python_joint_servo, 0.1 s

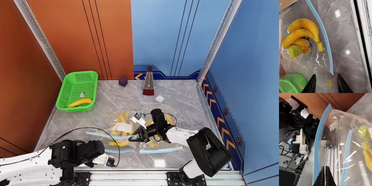R joints 32 86 32 23 -77 20, 160 -16 166, -35 93 -13, 63 13 -77, 3. L joints -73 52 44 -62 -19 43, 107 142 141, 42 -22 -88, -82 33 -47, 36. Camera -132 -63 880, 65 0 -76, 0 -100 0
right.servo_j([0.554, 1.501, 0.561, 0.400, -1.345, 0.356])
right.gripper.move(0.003)
left.servo_j([-1.272, 0.901, 0.776, -1.085, -0.337, 0.754])
left.gripper.move(0.036)

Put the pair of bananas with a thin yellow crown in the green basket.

right.gripper.move(0.000)
left.servo_j([-1.304, 0.872, 0.645, -0.890, -0.462, 0.731])
